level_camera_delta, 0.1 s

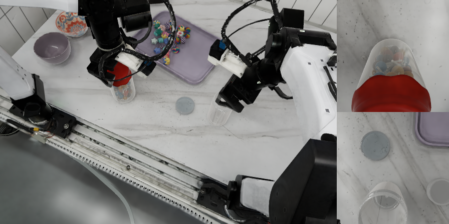R 155 526 336, -36 89 29, 58 -3 82, 93. L -139 550 407, -2 100 0, -43 0 -90, 89. Camera 681, 0 89 45, 100 0 0

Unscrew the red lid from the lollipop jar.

R485472502518495521501 L498502499499500499481
